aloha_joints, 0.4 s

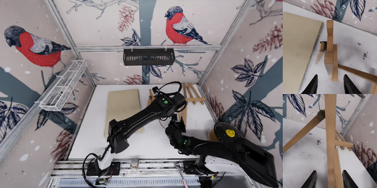R joints 56 75 21 21 76 7, 270 -195 141, 92 -36 -15, -27 -87 40, 44. L joints -60 122 130 -77 -45 -74, 331 -40 249, 73 15 -66, 32 -94 14, 44. Camera -50 62 797, 64 0 -77, -1 -100 -1
[-1.049, 2.136, 2.262, -1.340, -0.788, -1.290, 0.47, 0.977, 1.306, 0.361, 0.372, 1.319, 0.114, 0.47]

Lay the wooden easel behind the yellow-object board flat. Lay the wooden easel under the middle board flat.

[-0.985, 2.094, 2.080, -1.122, -0.749, -1.183, 0.47, 0.834, 1.435, 0.307, 0.725, 1.208, -0.086, 0.47]
